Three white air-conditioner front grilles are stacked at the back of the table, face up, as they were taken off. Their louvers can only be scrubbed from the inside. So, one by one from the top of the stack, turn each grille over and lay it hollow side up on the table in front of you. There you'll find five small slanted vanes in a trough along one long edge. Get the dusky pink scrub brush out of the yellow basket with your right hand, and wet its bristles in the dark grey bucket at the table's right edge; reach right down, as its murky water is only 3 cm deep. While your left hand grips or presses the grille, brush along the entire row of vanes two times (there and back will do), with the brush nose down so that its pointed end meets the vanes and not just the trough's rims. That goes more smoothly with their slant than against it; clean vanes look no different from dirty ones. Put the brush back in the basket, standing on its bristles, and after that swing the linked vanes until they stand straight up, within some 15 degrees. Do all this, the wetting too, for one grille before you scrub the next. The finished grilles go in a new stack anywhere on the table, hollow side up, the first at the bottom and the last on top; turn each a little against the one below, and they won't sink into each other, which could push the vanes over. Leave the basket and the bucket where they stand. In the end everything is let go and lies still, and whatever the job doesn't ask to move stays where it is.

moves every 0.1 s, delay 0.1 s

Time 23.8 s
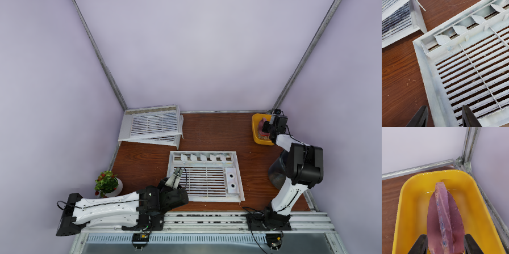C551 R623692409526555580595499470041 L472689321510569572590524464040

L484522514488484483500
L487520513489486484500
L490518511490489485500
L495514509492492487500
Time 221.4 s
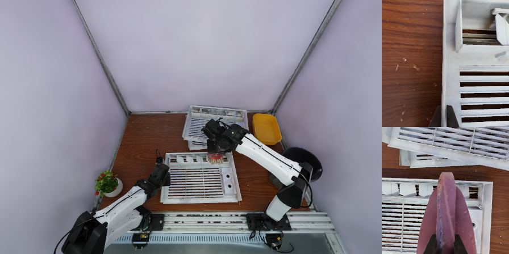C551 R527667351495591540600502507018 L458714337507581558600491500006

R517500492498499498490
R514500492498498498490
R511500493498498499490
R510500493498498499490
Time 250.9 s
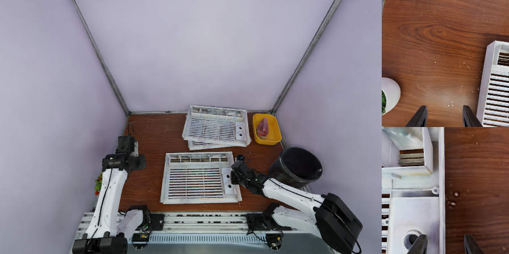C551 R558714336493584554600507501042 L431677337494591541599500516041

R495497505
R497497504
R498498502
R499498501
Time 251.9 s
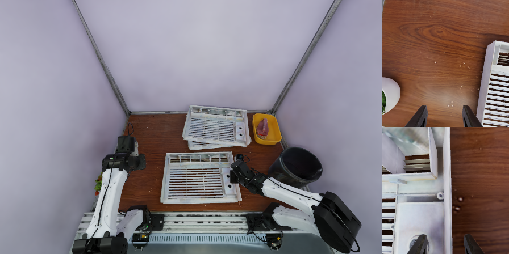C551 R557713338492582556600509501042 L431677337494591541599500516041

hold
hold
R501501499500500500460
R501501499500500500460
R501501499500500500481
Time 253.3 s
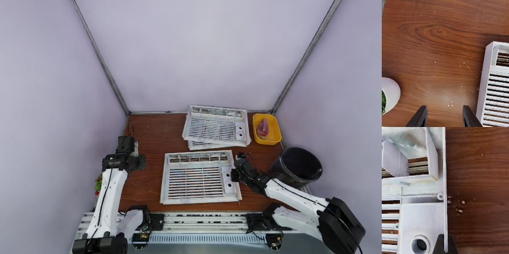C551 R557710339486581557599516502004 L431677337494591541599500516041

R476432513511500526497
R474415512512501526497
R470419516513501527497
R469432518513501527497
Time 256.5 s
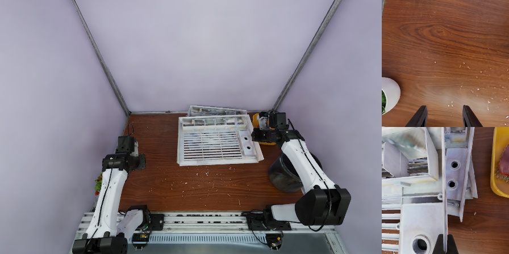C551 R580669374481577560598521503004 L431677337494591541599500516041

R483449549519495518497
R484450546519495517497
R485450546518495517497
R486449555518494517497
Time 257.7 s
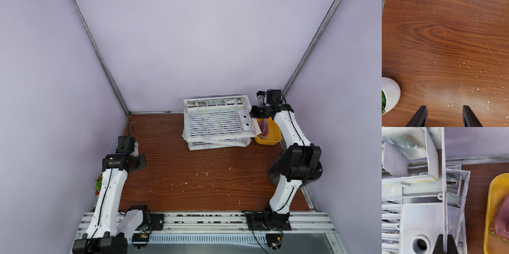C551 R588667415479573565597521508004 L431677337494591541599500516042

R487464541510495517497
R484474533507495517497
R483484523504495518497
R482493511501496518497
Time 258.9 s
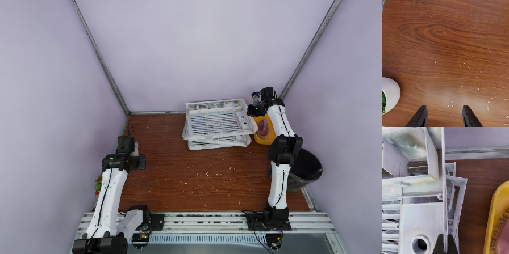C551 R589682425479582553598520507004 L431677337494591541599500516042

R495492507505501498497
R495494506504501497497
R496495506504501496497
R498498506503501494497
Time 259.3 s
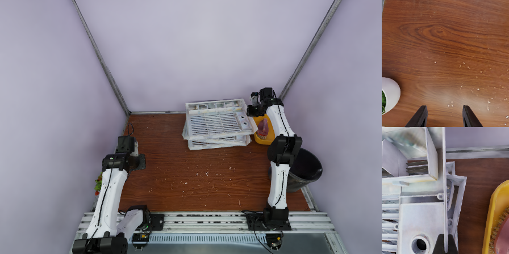C551 R589682424481583553598518507004 L431677337494591541599500516042

R499501505503501492497
R500503505502502491497
R500503504502502491497
R500503504502501492497
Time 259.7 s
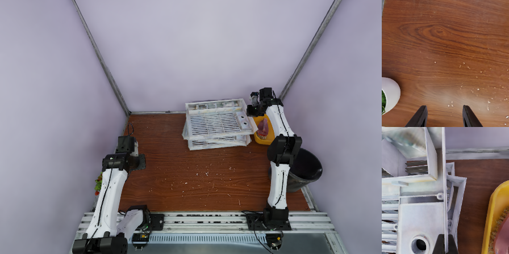C551 R589682425482583554598516507004 L431677337494591541599500516042

R500503503502501492497
R500503503501501493497
R500503503501501493497
R500503503501501493497
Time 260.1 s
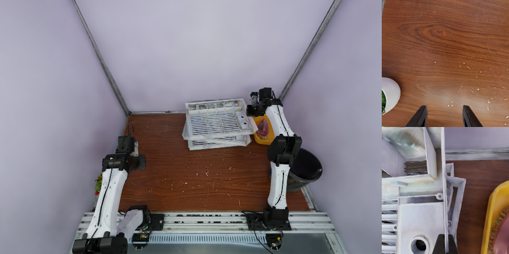C551 R589682425484583554599515507004 L431677337494591541599500516042

R500503503501501494497
R500503501500500495497
R501503500500500496497
R502503500500500497496
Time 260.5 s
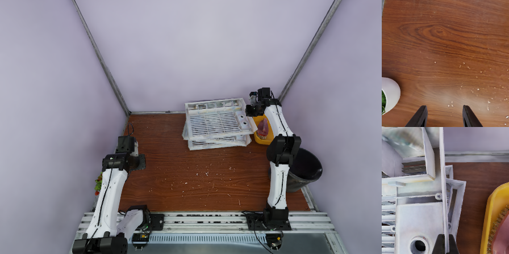C551 R589682426486582555599512507005 L431677337494591541599500516042

R502503500
R502503500
R502503500
R502503500
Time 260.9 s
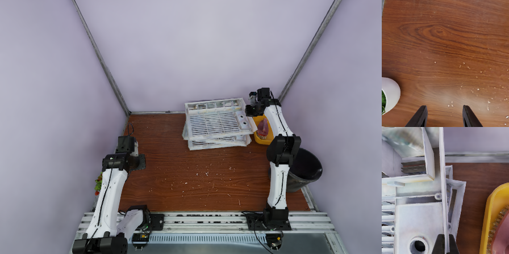C551 R589682426487582555599511507005 L431677337494591541599500516042

R502503500
R502503500
R502503499499500499540
R502502499499500499540
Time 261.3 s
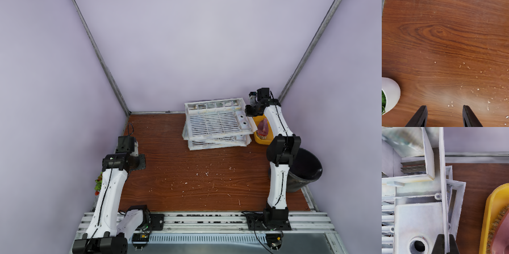C551 R590683426492583555600505507018 L431677337494591541599500516042

R499499500500501505538
R497496501500502511513
R494496501500501512507
R493495501500501512500
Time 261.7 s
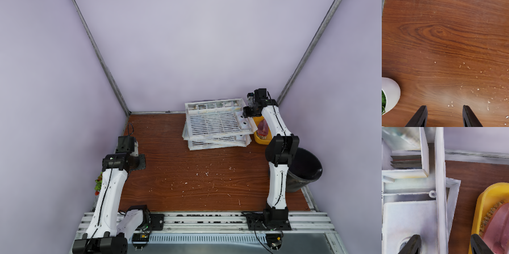C551 R590684425497584554600499507055 L431677337494591541599500516042

R492495501501500511500
R490497501501499509500
R489487493501497507500
R490476485501497505500
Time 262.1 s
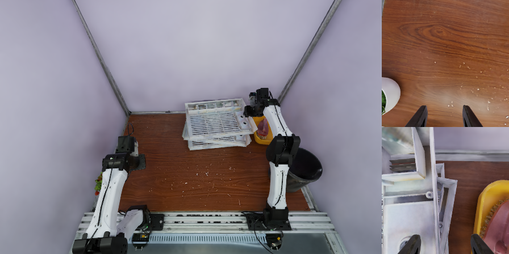C551 R590683425493583555600506505056 L431677337494591541599500516042

R493465477500497503500
R495454470
R497446462503498501500
R497443456504499501500
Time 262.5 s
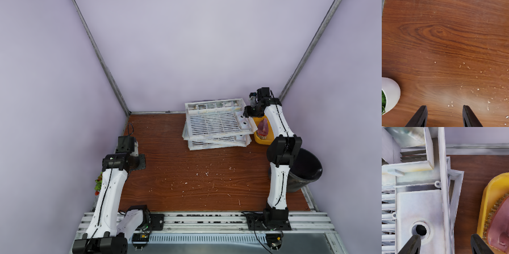C551 R589678420490585552599508506056 L431677337494591541599500516042

R498453458504499500500
R498466466503499500500
R498481475
R499491480
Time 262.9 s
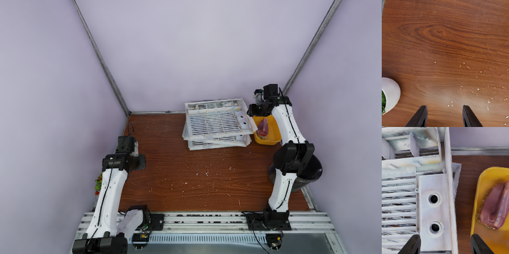C551 R589666410490583555600508506056 L431677337494591541599500516042

R499491483
R499486485
R498481485503498500500
R498481484503498500500
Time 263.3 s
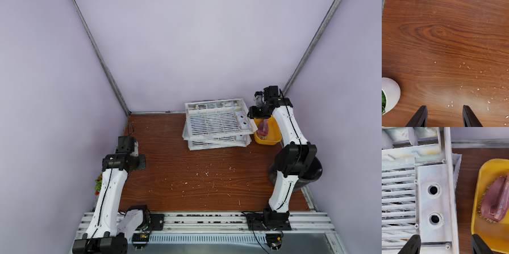C551 R589667407490584553600508505056 L431677337494591541599500516042

R498482483503498500500
R498486486
R498487489
R499488492
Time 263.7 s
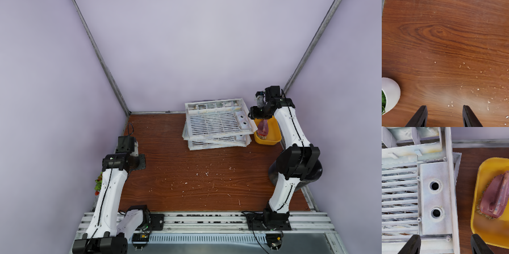C551 R589665404490584553599508506056 L431677337494591541599500516042

R498489492
R498489492
R498489492
R498489494
R499492496
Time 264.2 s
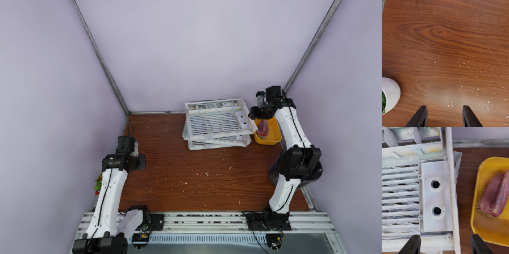C551 R588663403489583555599509506056 L431677337494591541599500516042

R500498498
R500502500
R500503501
R500502501
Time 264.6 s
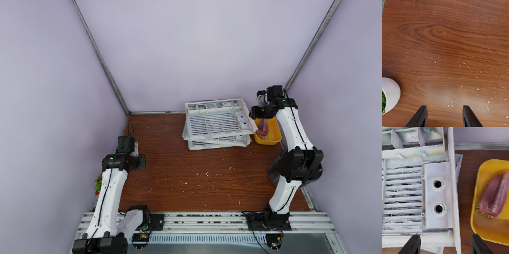C551 R588662402489583555599508507056 L431677337494591541599500516042

R500502501
R500502501
R500502501
R500502501
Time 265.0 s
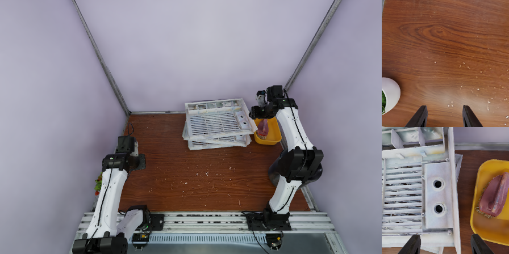C551 R588662402489583555599508507056 L431677337494591541599500516042

R500502501
R500502501
R500502501
R500502501
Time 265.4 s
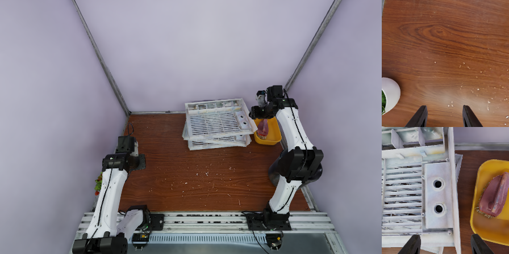C551 R588662402489583555599508507056 L431677337494591541599500516042

R500502501
R500502501
R500502501
hold
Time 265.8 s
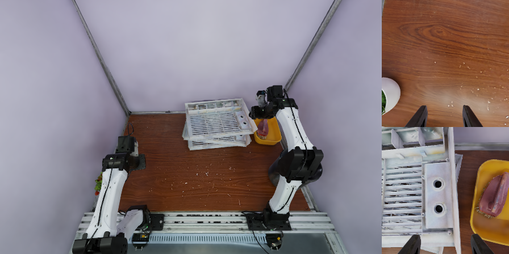C551 R588662402489583555599508507056 L431677337494591541599500516042

R500502501
done
